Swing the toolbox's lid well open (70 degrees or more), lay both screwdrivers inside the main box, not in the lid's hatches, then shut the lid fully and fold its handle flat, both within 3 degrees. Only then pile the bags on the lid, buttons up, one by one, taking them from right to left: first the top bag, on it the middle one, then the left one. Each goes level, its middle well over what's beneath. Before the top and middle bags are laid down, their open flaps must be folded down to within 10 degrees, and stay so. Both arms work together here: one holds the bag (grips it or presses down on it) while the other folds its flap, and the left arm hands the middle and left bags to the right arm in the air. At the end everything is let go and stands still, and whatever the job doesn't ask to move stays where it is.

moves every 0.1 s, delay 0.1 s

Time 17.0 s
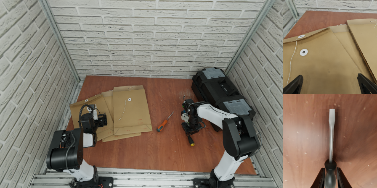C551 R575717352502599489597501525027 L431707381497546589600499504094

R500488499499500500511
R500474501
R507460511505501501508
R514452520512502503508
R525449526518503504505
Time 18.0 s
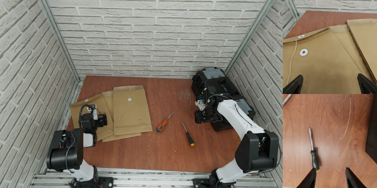C551 R589692363497599516599500516050 L431707381497546589600499504094

R530445542529501504500
R529443544530500504500
R530441544531500504500
R531440543532500503500
R531437543533500503500
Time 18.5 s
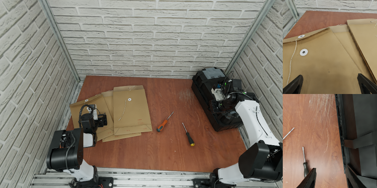C551 R603674373495590543600501509050 L431707381497546589600499504094

R531434543534500502500
R528437540532499502500
R524440537530499501500
R514454528523497500500
R506466522517497499500
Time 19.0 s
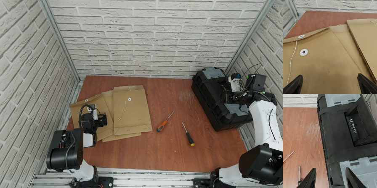C551 R616658383495574567600503503050 L431707381497546589600499504094

R501476517512496499500
R501480515510497498500
R502481514510498498500
R502481514509498498500
R502483512508498498500
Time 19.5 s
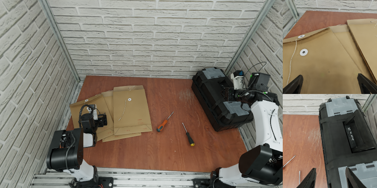C551 R616654385493569572600504506050 L431707381497546589600499504094

R502488509506499498500
R502496506503500499500
R502502502
R501504501
R501505500
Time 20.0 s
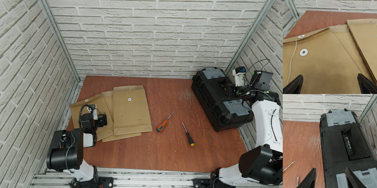C551 R616649388494564577600501507050 L431707381497546589600499504094

R501506499
R500505499
R500504499
R500504499
R500504499
R500504499
R500504499
R500503499
R500502499
hold
